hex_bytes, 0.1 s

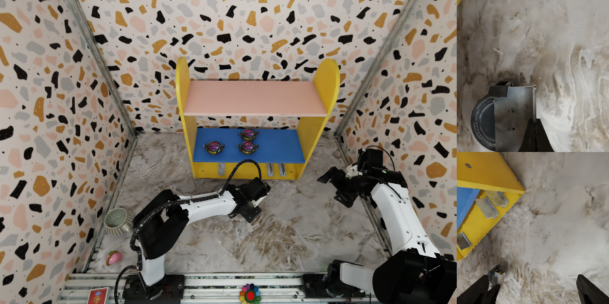R 378 692 404, -23 87 43, 68 46 -57, 88. L 97 810 373, 28 91 29, 65 4 -76, 2. Camera 880, 1 77 64, 100 -1 0

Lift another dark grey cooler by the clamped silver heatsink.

80080080080080080011B8188077EB8568728BEFFF
